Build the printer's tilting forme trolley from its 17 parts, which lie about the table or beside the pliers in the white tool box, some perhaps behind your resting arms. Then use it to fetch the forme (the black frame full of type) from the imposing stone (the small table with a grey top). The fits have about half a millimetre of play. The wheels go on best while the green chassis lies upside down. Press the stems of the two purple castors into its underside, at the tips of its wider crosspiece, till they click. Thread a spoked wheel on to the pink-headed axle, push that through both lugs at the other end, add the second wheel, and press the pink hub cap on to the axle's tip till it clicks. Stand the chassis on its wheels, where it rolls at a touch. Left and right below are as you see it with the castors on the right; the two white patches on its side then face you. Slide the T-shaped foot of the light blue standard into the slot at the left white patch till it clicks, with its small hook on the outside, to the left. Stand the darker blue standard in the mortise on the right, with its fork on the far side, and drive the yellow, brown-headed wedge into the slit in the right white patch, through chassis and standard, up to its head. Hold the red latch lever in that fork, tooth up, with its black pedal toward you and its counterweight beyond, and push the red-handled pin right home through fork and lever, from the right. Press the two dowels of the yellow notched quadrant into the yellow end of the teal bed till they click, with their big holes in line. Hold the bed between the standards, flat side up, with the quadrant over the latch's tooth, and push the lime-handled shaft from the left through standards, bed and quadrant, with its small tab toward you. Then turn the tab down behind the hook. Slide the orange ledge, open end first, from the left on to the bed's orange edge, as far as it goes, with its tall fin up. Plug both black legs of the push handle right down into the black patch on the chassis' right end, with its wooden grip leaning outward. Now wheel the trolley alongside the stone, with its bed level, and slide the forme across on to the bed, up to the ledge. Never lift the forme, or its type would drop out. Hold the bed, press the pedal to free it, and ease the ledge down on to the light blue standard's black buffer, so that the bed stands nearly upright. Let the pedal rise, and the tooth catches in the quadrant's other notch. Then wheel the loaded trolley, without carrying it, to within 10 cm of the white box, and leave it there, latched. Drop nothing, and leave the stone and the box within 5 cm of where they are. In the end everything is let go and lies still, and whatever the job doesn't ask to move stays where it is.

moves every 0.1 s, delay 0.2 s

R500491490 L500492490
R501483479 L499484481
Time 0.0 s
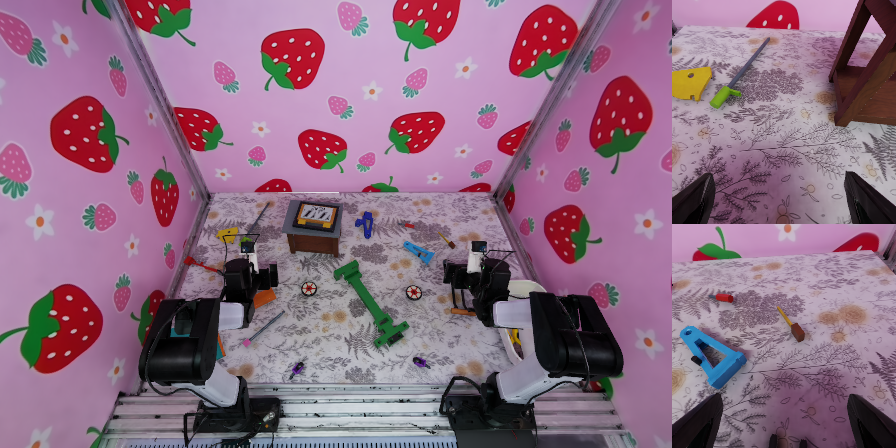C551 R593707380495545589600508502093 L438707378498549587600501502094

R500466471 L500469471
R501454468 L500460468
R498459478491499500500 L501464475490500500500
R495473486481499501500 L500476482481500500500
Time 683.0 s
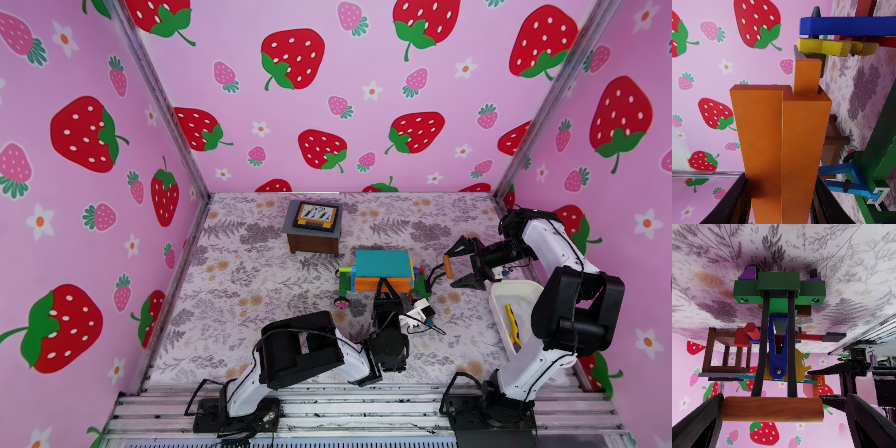C551 R573681359426567506494502400090 L526682349496495600497600505041

R500502498 L504501499
R501503498 L503500499
R500503498
R500502499
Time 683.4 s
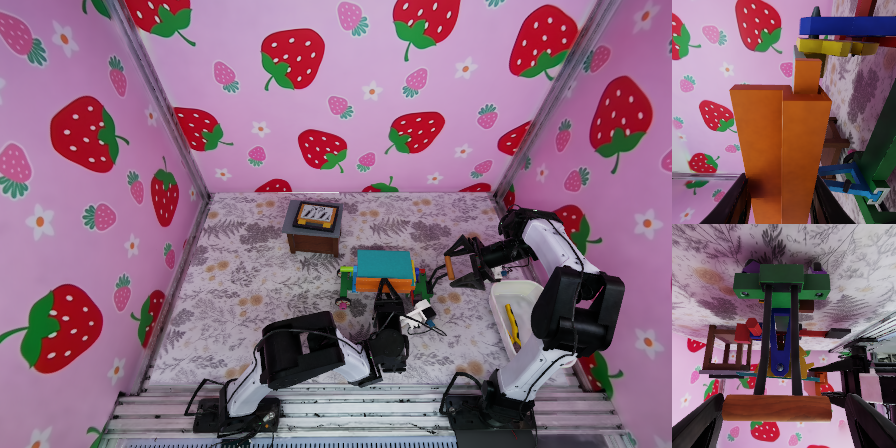C551 R573681359426566506494502400090 L527683348498495600498600505041

hold
hold
hold
R501489500
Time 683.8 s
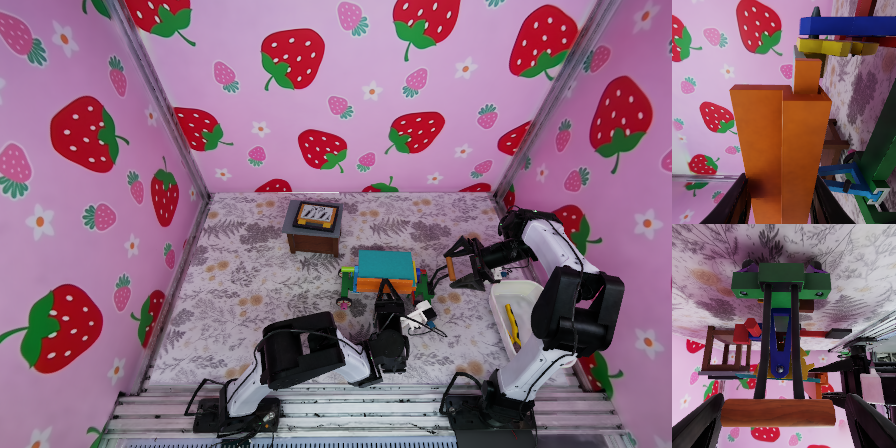C551 R573681359425566505494501400090 L528683348498495600498600505041

R501477500
R501471500502498499500
R500470500505497498500
R500481497507495497500
R500489496509493496500
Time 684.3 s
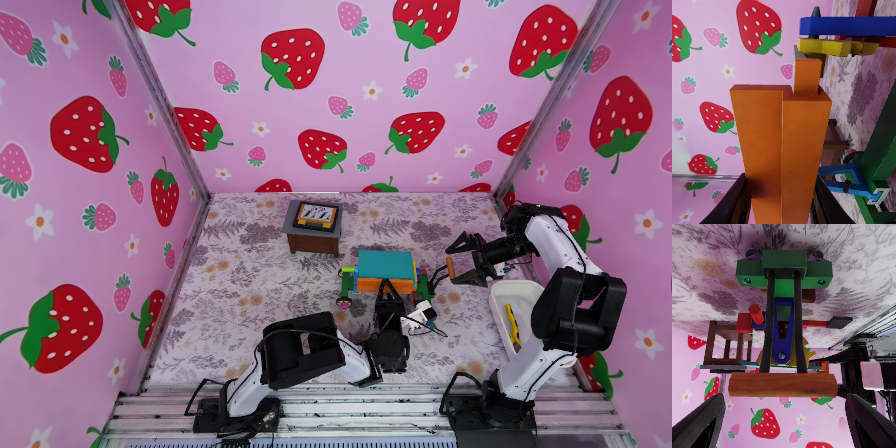C551 R573676359426566506494502400090 L528683348498495600498600505041

R501492497512491495500
R502494498513490494500
R502495499514490494500
R502496499515490493500
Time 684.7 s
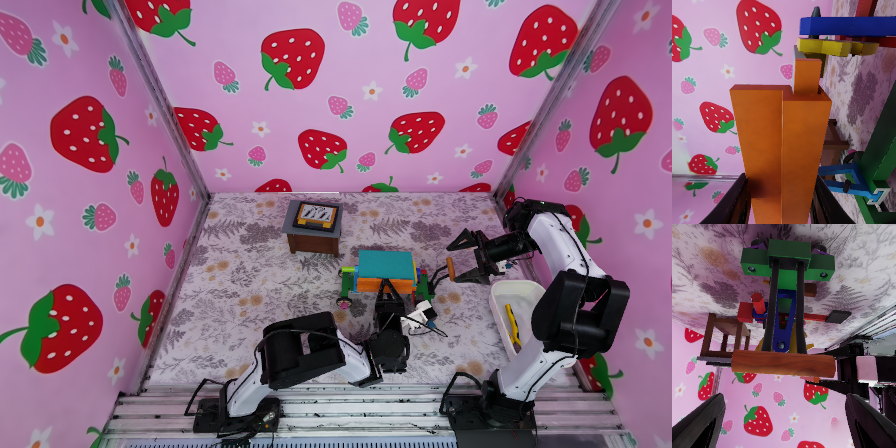C551 R573674359426567506498508400090 L528683348498495600498600505041

R502496499515489493500
R502497500516489493500
R502499501515489493500
R502500501515489493500
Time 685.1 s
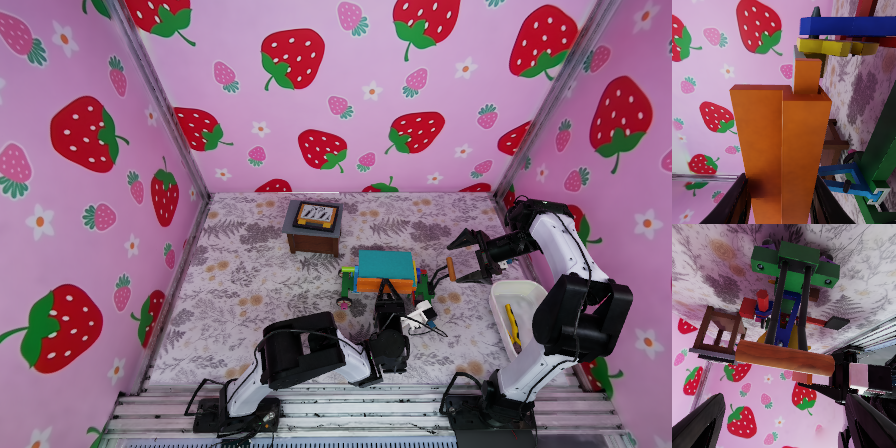C551 R573672358428569508506517402090 L528683348498495600498600505041

R501500501516489493500
R501500501516489492500
R502500501516489492500
R502500502516489492500
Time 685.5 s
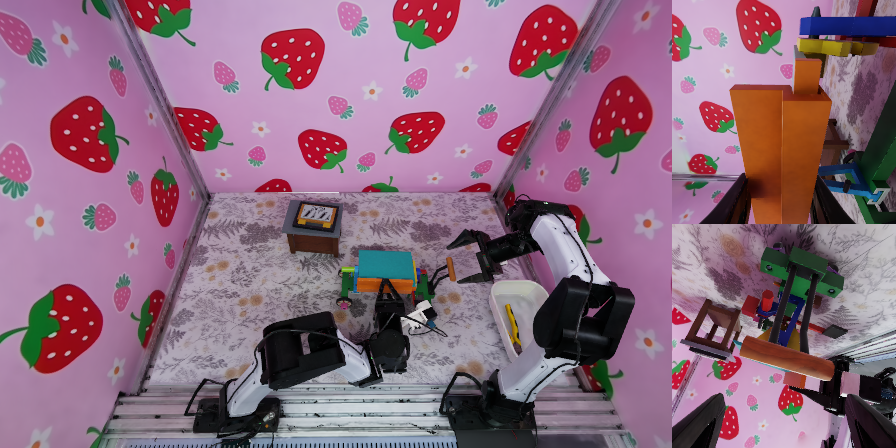C551 R574673357429570509515527405090 L528683348498495600498600505041

R503501503516489492500
R502501503516488492500
R502500503516488492500
R502500503516488492500
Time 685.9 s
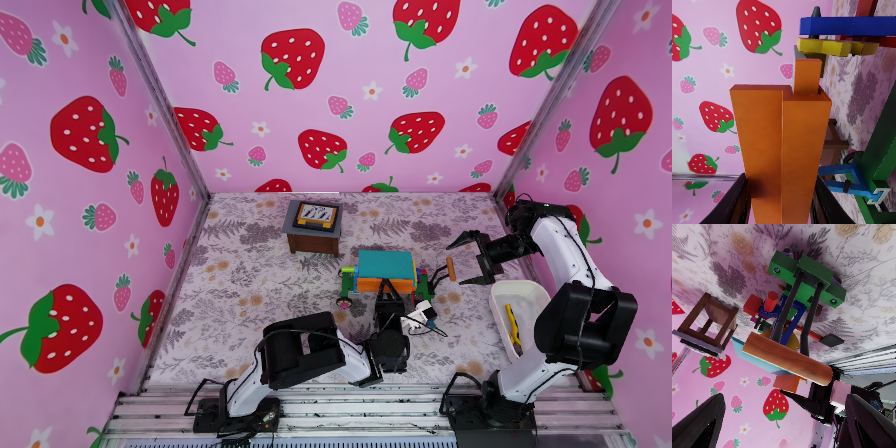C551 R574673357432572511524536410090 L528683348498495600498600505041

R503500503516489492500
R503500503516489492500
R503499504516488492500
R502499504516488492500
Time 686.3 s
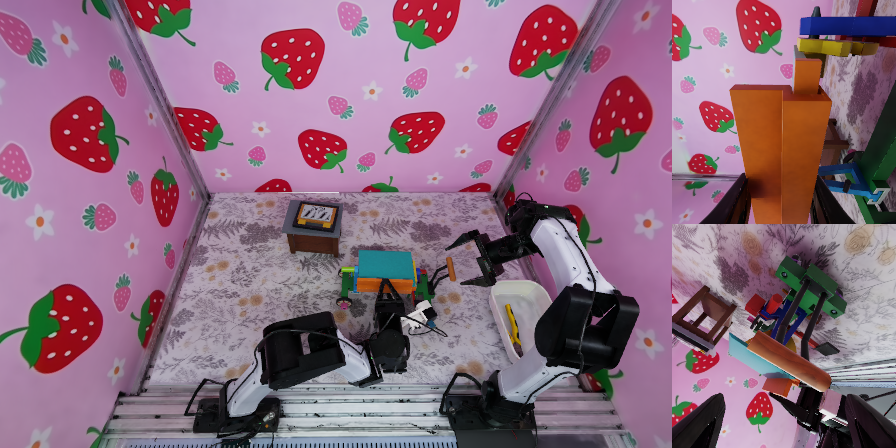C551 R574673356434574513534544417090 L528683348498495600498600505041

R502499504517488492500
R503499504517488492500
R503499504517487491500
R503499505518487491500
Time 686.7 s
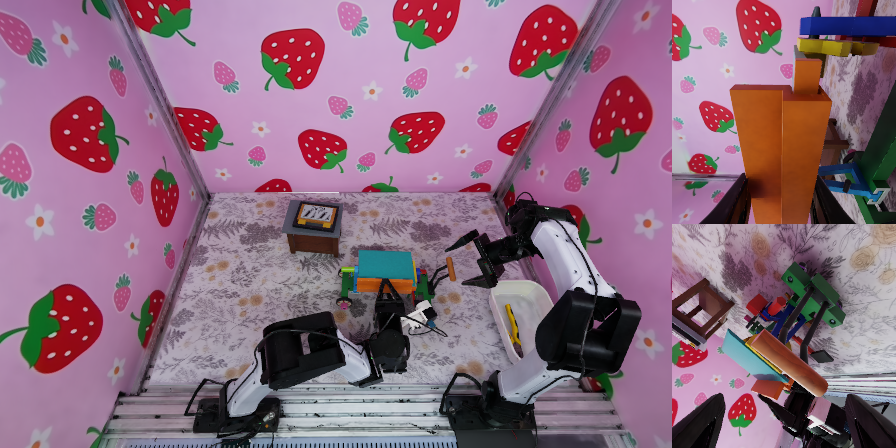C551 R574673356436575514542550424090 L528683348498495600498600505041

R503500505518486490500
R504499505519486490500
R504498506521484489500
R504499506522483489500
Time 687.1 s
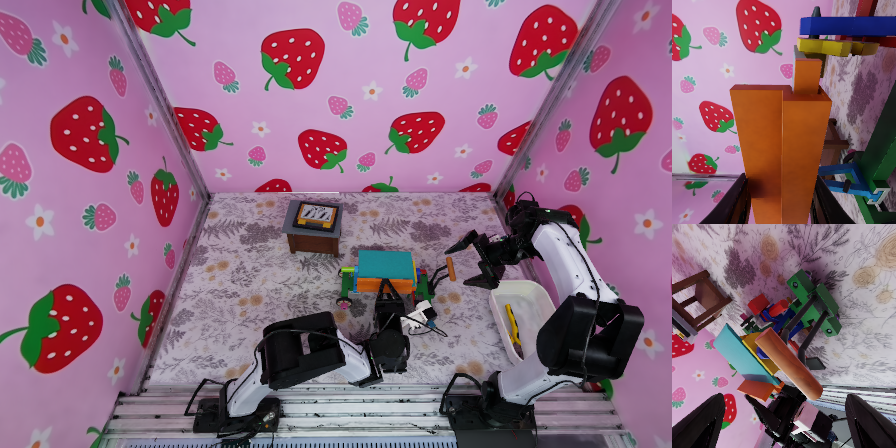C551 R575674356438577517554556437090 L528683348498495600498600505041

R504498507523482488500
R505498507523481487500
R505498508524480486500
R505498508525479485500
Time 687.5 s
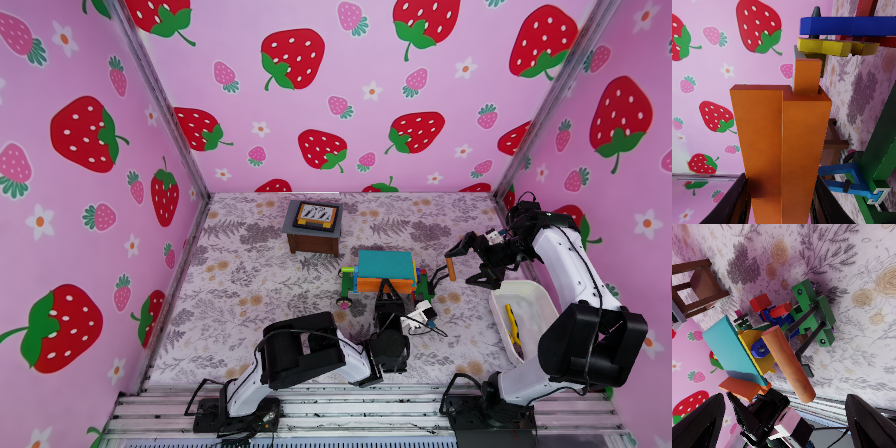C551 R575674355441578519564560452090 L528683348498495600498600505041

R505498508525479485500
R506497509525479484500
R505497509520484488500
R504497509515490491500
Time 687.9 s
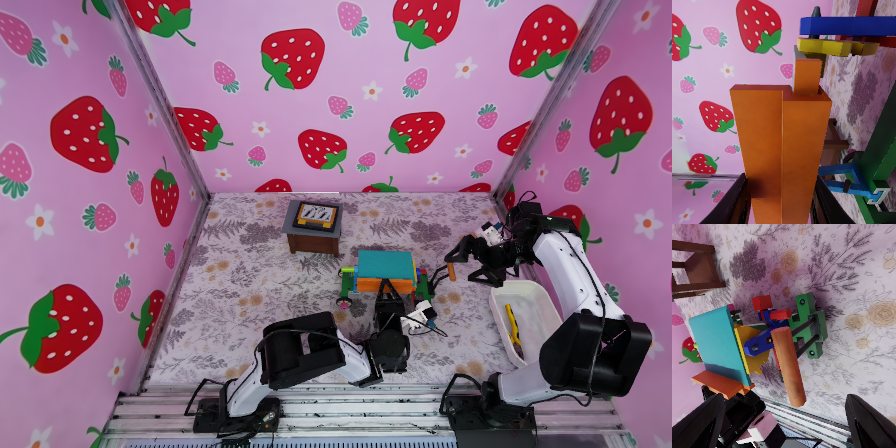C551 R576674355445580523577560476090 L528683348498495600498600505041

R503497509510494494500
R503497508508496495500
R502496508508497496500
R502496508507497496500
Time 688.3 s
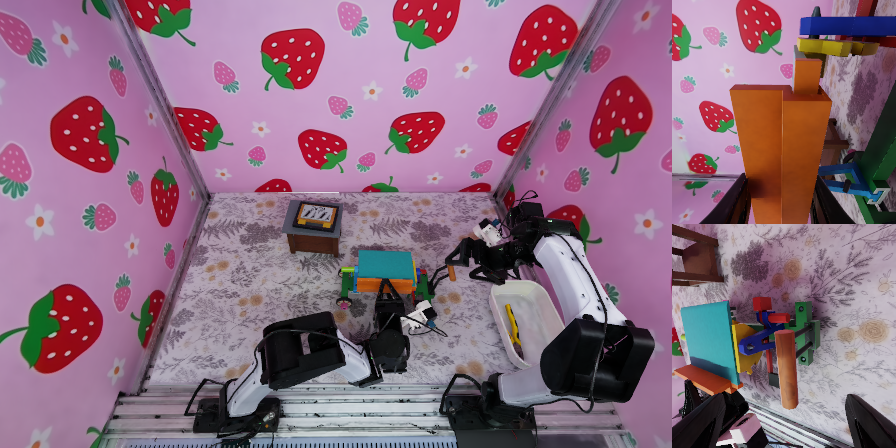C551 R577675355447581526581557488090 L528683348498495600498600505041

R501496507506498497500
R501497505504499498500
R501497503503499499500
R500498502
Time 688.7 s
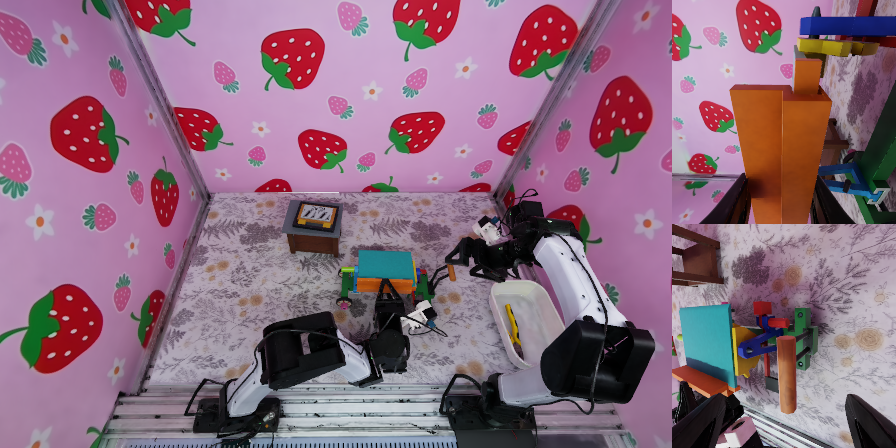C551 R577674356449581528583555492090 L528683348498495600498600505041

hold
hold
hold
hold
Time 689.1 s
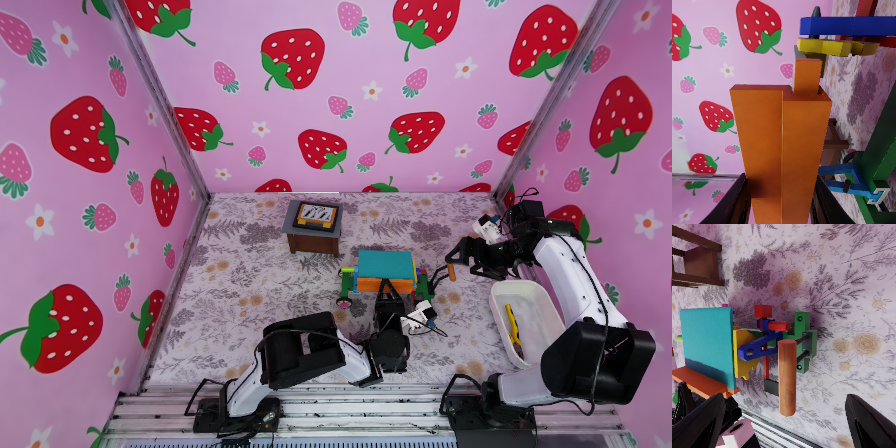C551 R577674357449581530584554494090 L528683348498495600498600505041

R500505501500499503460 L501502497
R500511502501497506460 L502503494
R496515502501497506470 L502503495
R493516502500498505489 L502503495
R491514503499499504494 L502503497
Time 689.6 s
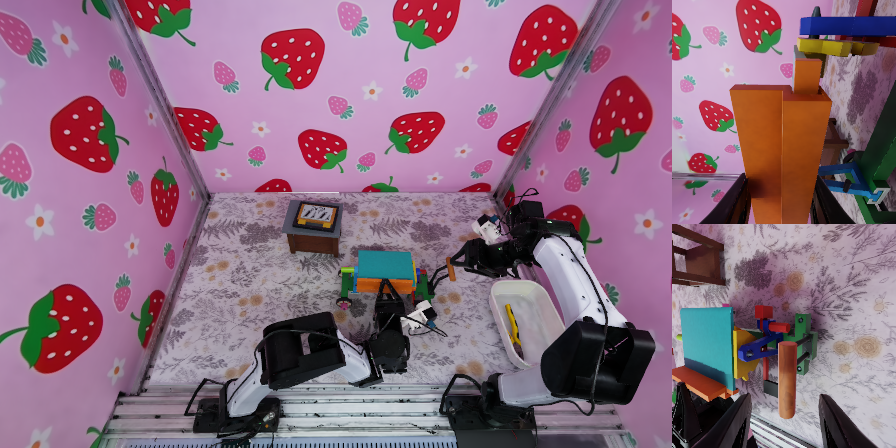C551 R577675357448580530583555496049 L528683348498495600498600505041

R493509504500500504500 L502503497
R492509503499500504500 L503503497
R492510502498501504500 L503503497
R491511502497501504500 L503503498
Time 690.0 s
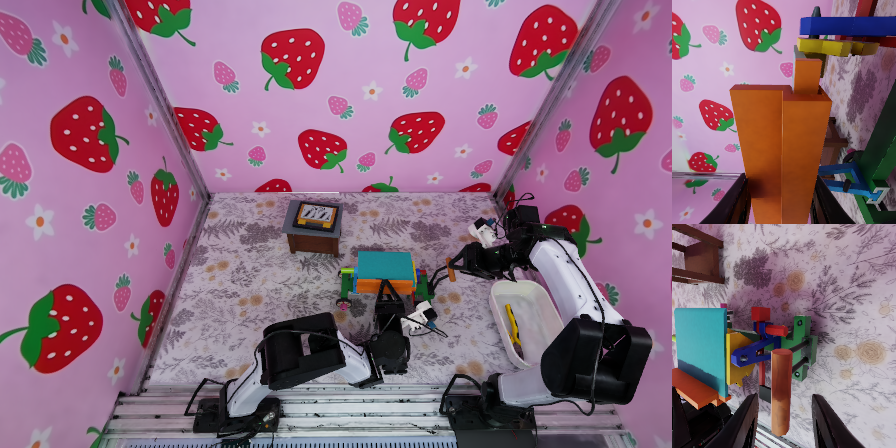C551 R576678358447579530583556499041 L528683347497495600498600505041

R491511502497502504500 L502503498
R493509502497502504500 L501503499
R495508501497502503500 L500502499
R497506500497502503500 L500502500
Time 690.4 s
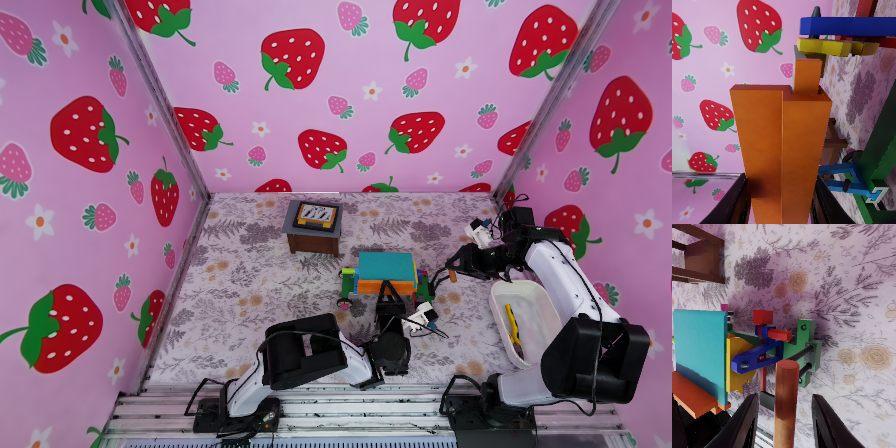C551 R574680358447579530583556500041 L528683347497495600499600505041

R497506499497502503500 L500502500
R498506498497502503500 L500502500
R498506498497501503500 L500502500
R498504499497501503500 L500502500
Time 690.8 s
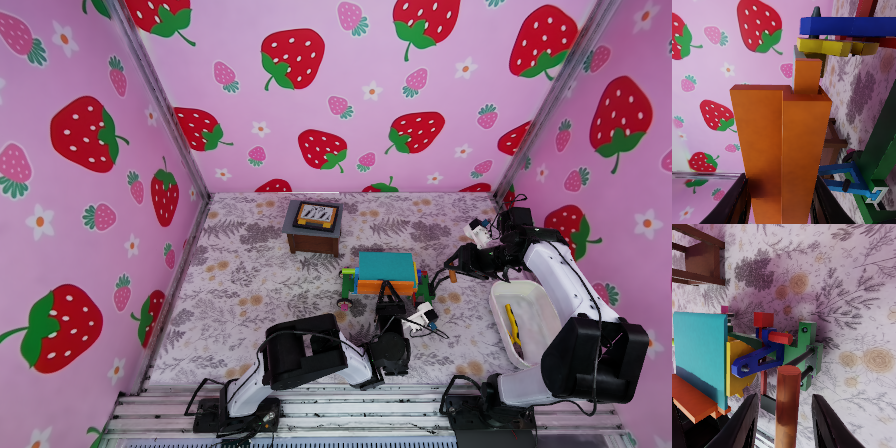C551 R574680359447579531583556499041 L528683347497495600499600505041

R498502500498501503500 L500502500
R498502500 L500502500
R499502500 L500502500
R500502500 L500502500
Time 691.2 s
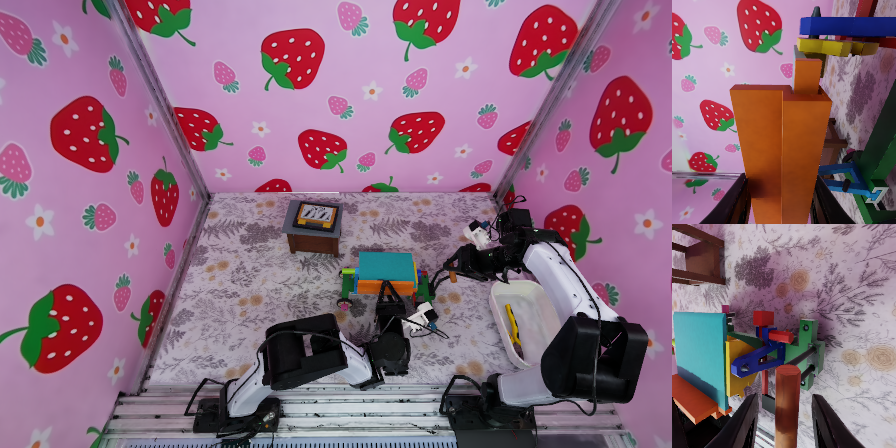C551 R573681358445578530582558498041 L528683347497495600499600505041

hold
hold
hold
hold
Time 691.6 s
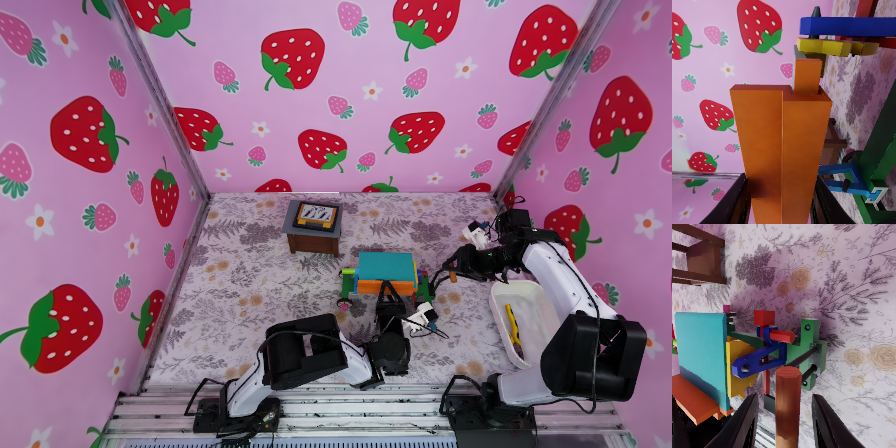C551 R573681358444578529581559497041 L528683347498495600499600505041

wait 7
R500500500500500499460
R500500500500500499460
R501500500500500499482
R501500500500500499486
R501500500500500499486
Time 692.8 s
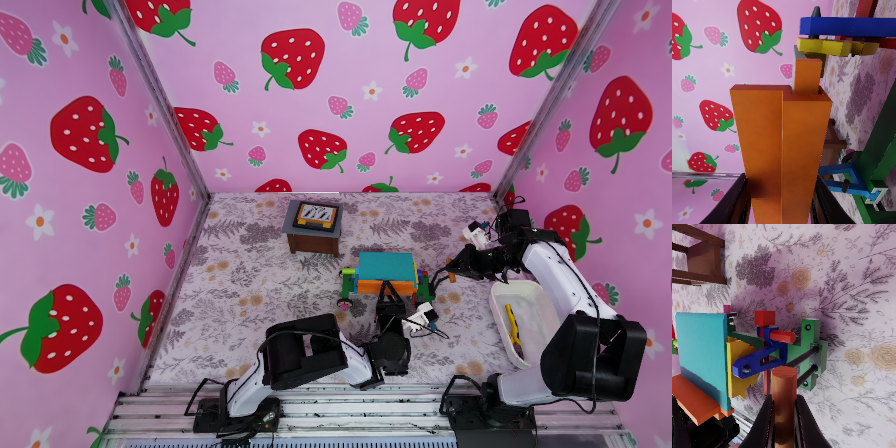C551 R573681358444578529581559496015 L528683347498495600499600505041

R501500500500500499486
R503504499499500498490 L501500499500500500525
R504508497498500497490 L502498499500500499525
R506511496497500496490 L501499499500500501515
R507514495496501495490
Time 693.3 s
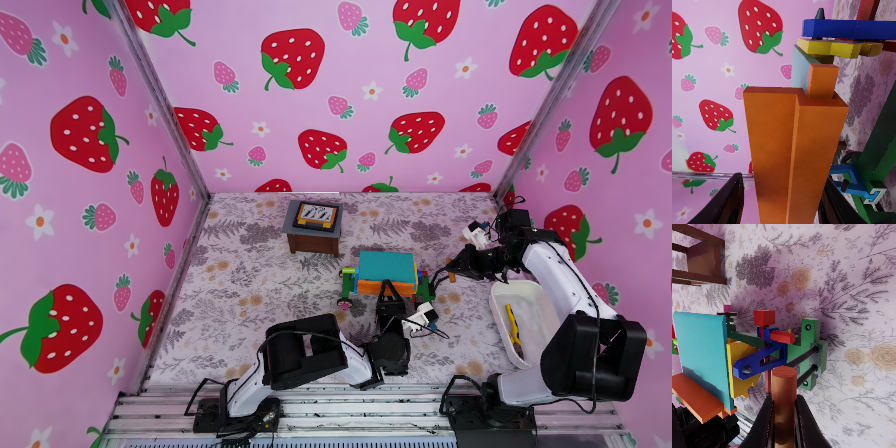C551 R573681358444578529581559496015 L529683347498494600501600506059

R507514495496500495490 L499500501500498503500
R506513495496500495490 L499501501499498504500
R505511496497500496490 L499501501499498504500
R504508497498500497490 L499502501499498505500
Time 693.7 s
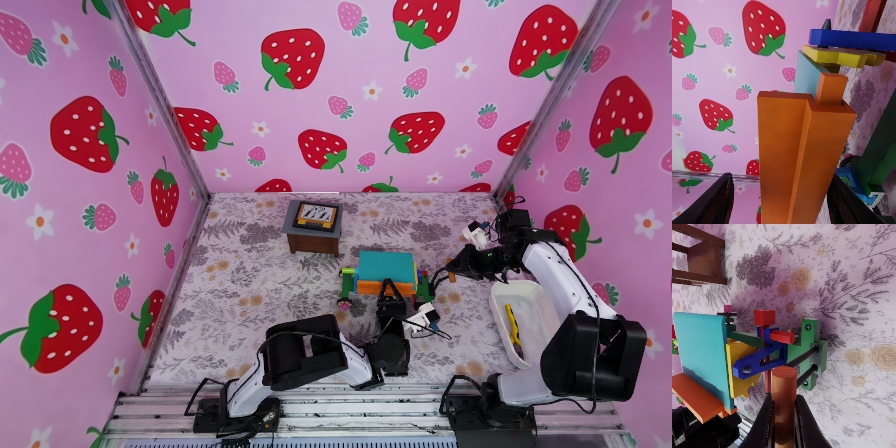C551 R573681358444578529581559496015 L529682346499494600504600506066

R503506498498500498490 L499501501499498504500
R501503499499499499490 L499501501499498503500
R500501500500499499490
hold
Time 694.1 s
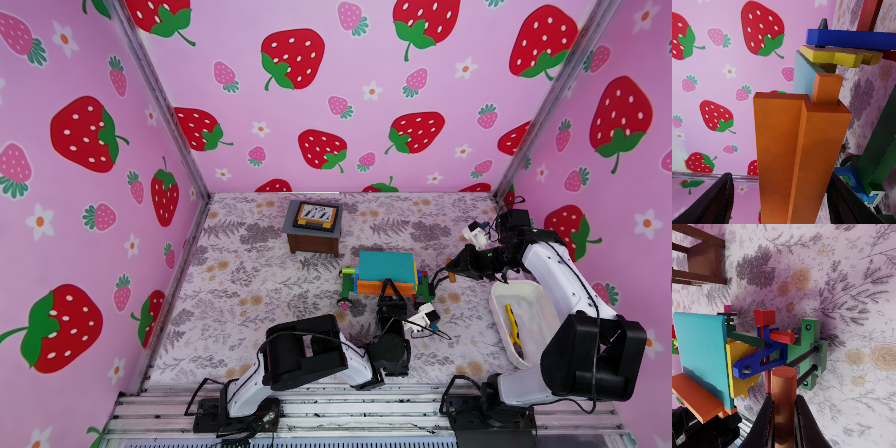C551 R573681358444578529581559496015 L529682346499494600502600506066

hold
hold
hold
hold
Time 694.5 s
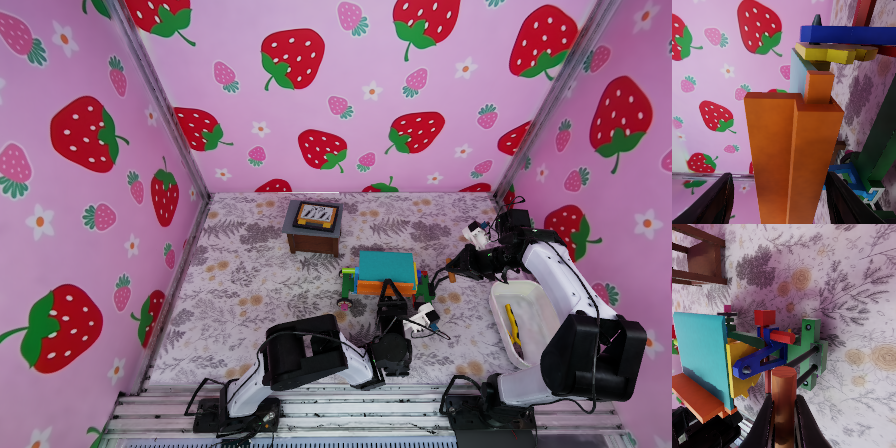C551 R573681358444578529580559496015 L529683346498495600500600505066

hold
hold
hold
hold
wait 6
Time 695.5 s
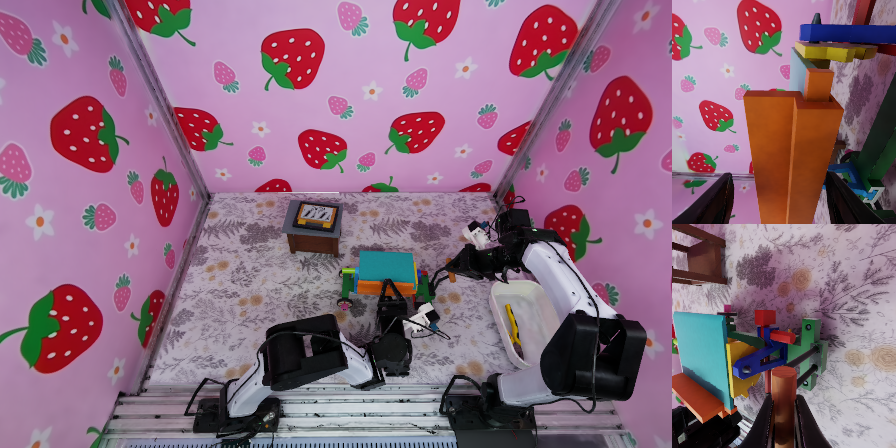C551 R573681359444578529581559497015 L529683346498495600500600505066

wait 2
L500499489
L500499477
L500493473500501498500
L499489474500501497500
L495480489499500495500
L492473501499499493500
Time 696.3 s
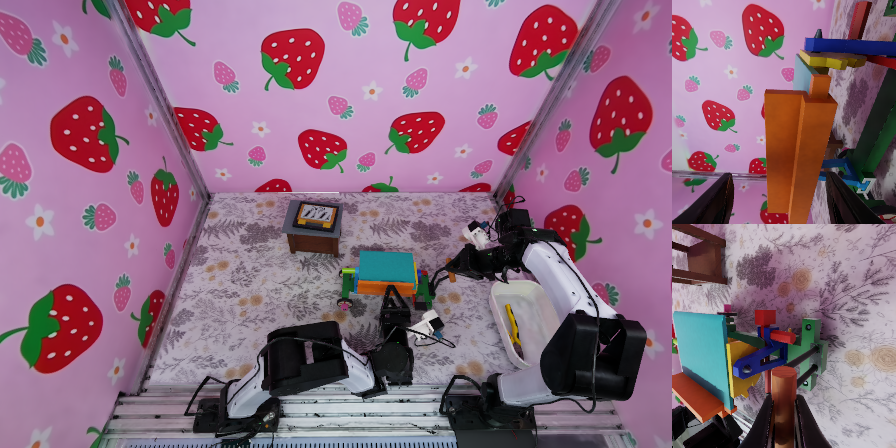C551 R573681359444578529581559497015 L531681340500495600502600505066

L492470506499499492500
L493473508498500493500
L493473510497501492500
L493468512497502490500
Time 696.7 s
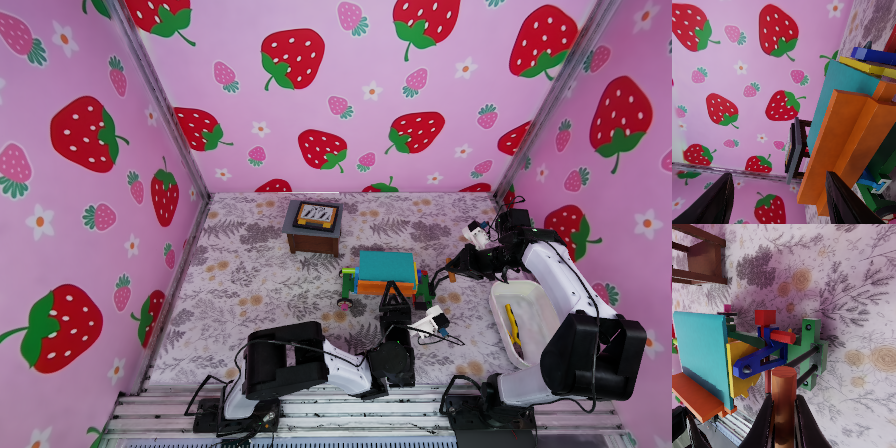C551 R573681359444578529581559497015 L529670339499495600514599505066

L492466517496503485500
L493469521494504482500
L496483526492504481500
L499496528491505481500
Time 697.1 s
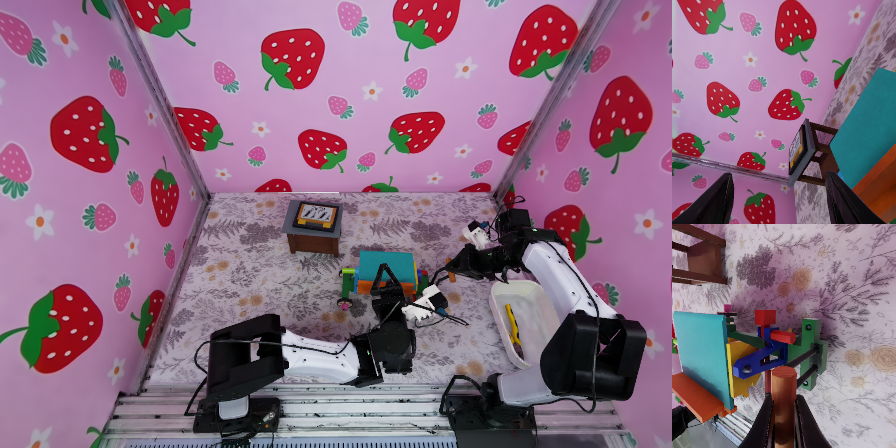C551 R573681359444578529581559497015 L525656343498497600530595504066

L503511529489504482500
L504519530488504482500
L503520530487503480500
L502520530487502478500
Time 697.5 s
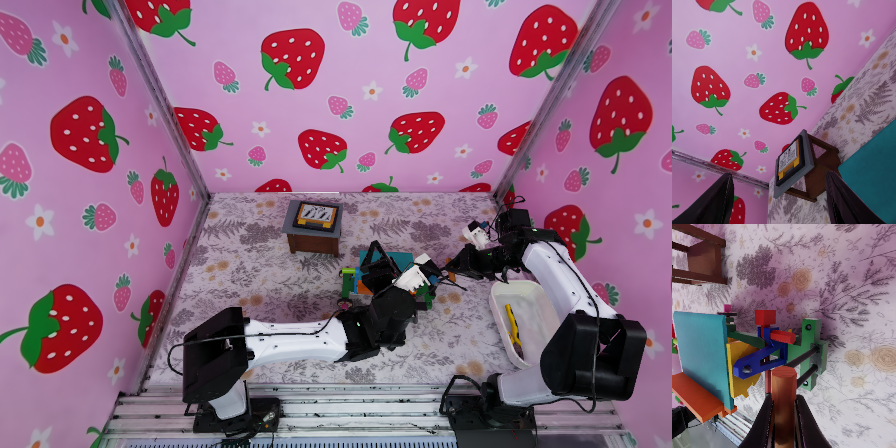C551 R573681359444578529581559497015 L523649352499503600552585498066

L501522529486500478500
L501524529486499478500
L500527527485498479500
L499532527484498481500
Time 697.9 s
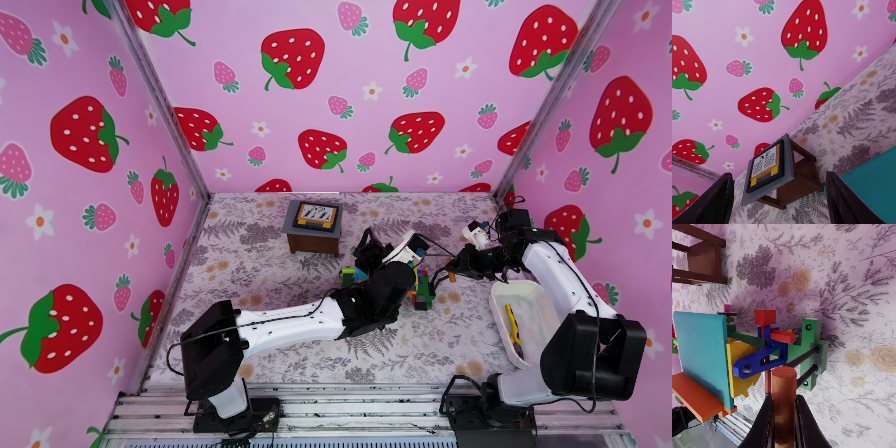C551 R573681359444578529581559497015 L522650362501512599571569491066

L497533525484497481500
L495532524484496481500
L493531522484494481500
L492531521483493481500
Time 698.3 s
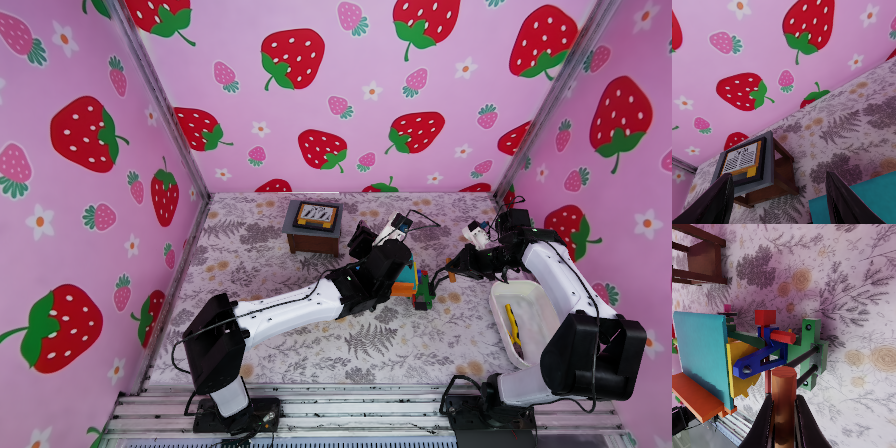C551 R573681359444578529581559497015 L520653370502524597586549486066

L491531519483492481500
L490532517483492481500
L488532515483491482500
L487532514483490482500
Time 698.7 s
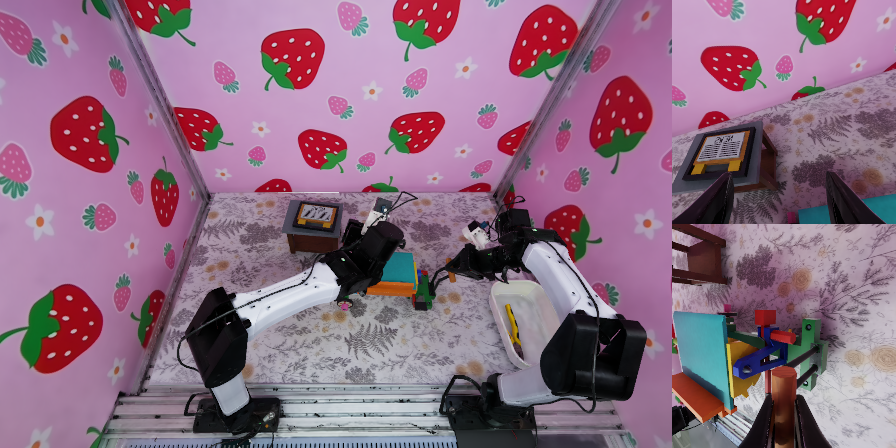C551 R573681359444578529581559497015 L516656377501535594596527489066

L487531513483489483500
L486531512483489483500
L485531511483488483500
L483531509483487483500
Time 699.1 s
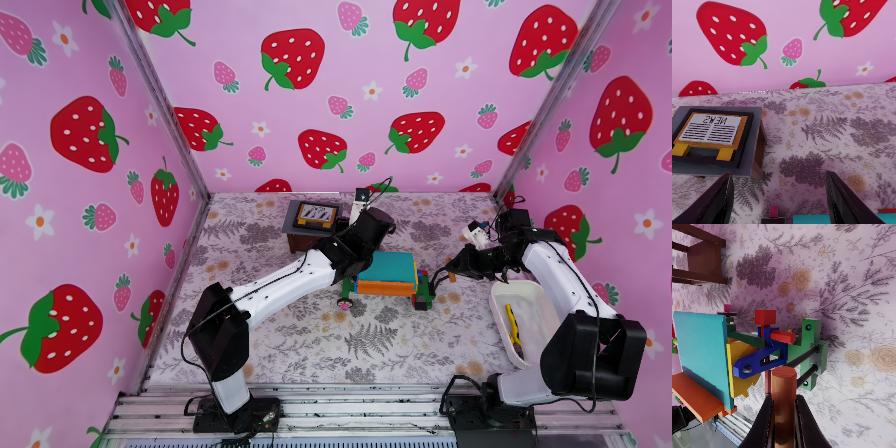C551 R573681359444578529581559497015 L511659382500547588600505497066

L483530508483487484500
L483529506484486484500
L483529505484486485500
L483529504483485485500
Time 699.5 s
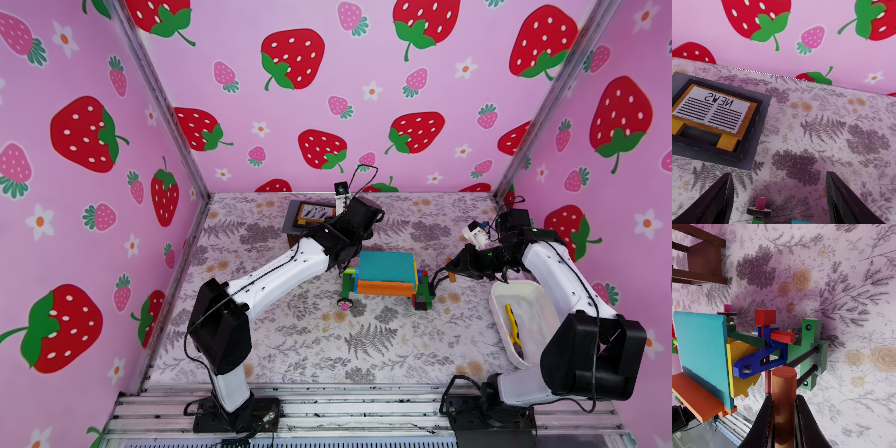C551 R573681359444578529581559497015 L506662386500557582598485511066

L483528503483484485500
L482528503483484485500
L482528501483483486500
L482528501483483486500
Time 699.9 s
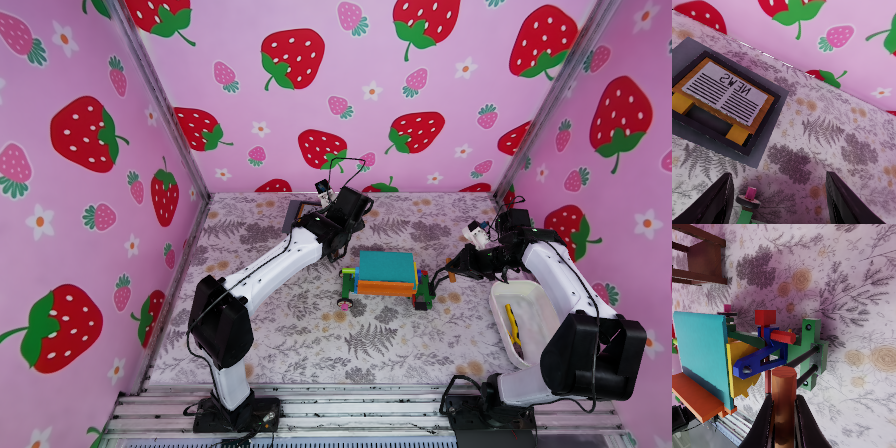C551 R573681359444578529581559497015 L500664388500566575591469528066

L483527501483482487500
L483526501483482487500
L484525502483482487500
L485525503483482488500
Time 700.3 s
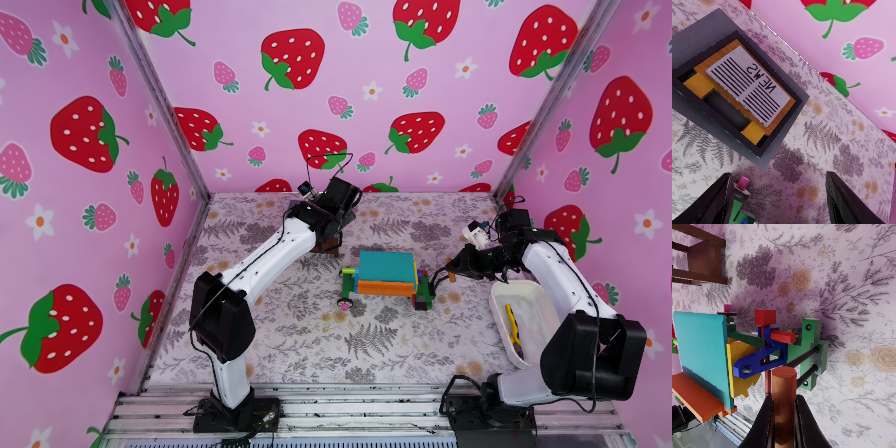C551 R573681359444578529581559497015 L495666390500574567578458547066

L486525504484482489500
L487525504484483490500
L488526503484484491500
L488525503484484492500
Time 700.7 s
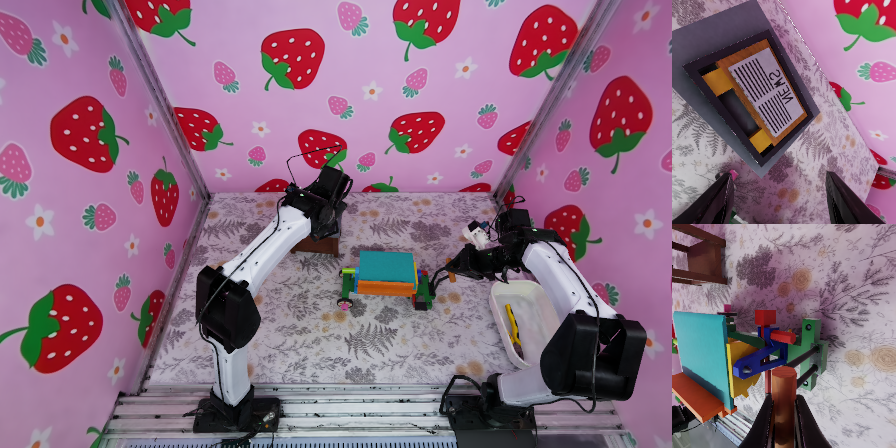C551 R573681359444578529581559497015 L491666393501581559560452564066

L488525502485485493500
L489525502485486493500
L489526500485487494500
L490526501486487495500
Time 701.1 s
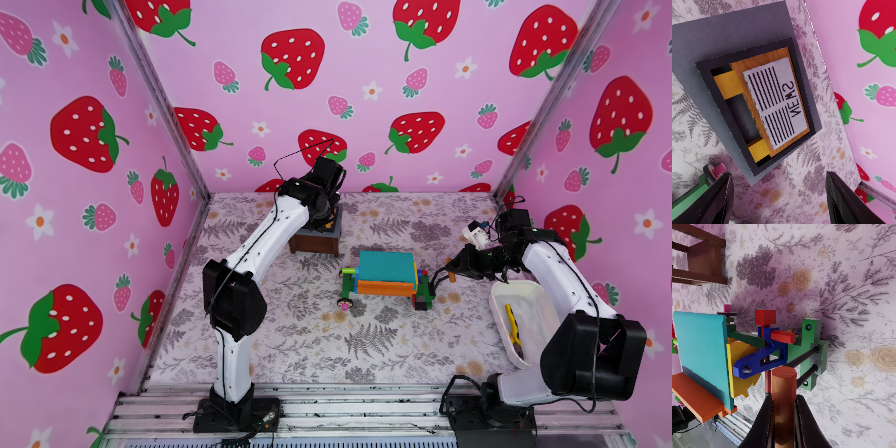C551 R573681359444578529581559497015 L488667396502585553544452576066

L490526499486488496500
L490526499486488496500
L492525497488492498500
L491525497488492498500
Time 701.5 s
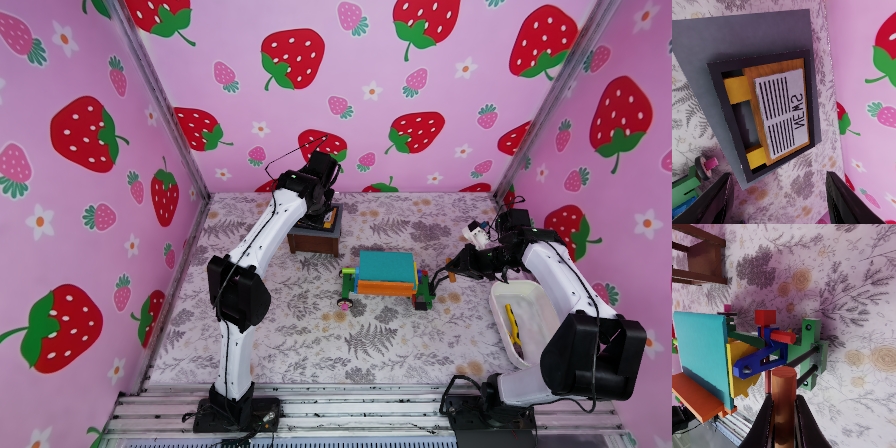C551 R573681359444578529581559497015 L485668399504588547528454584066

L491525497488492498500
L490525499488490497500
L489526499488489497500
L491525497488492499500
